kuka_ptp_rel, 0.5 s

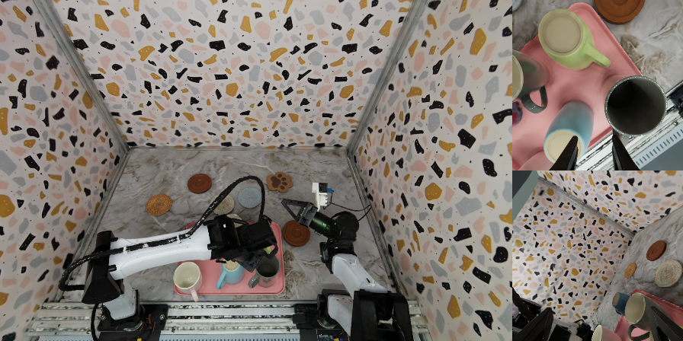R joints -3 62 17 58 -61 72, 266 -172 251, 52 85 11, 47 -17 -87, 91. L joints -74 101 92 -65 -10 -34, 137 -57 167, 25 -21 -95, -62 -79 2, 32. Camera -137 -56 886, 65 -2 -76, -1 -100 2

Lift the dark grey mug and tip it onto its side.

R: GRIP(92.0)
L: PTP_REL {A1 -0.42, A2 1.37, A3 -1.23, A4 4.16, A5 -0.71, A6 0.80}
L: GRIP(32.3)
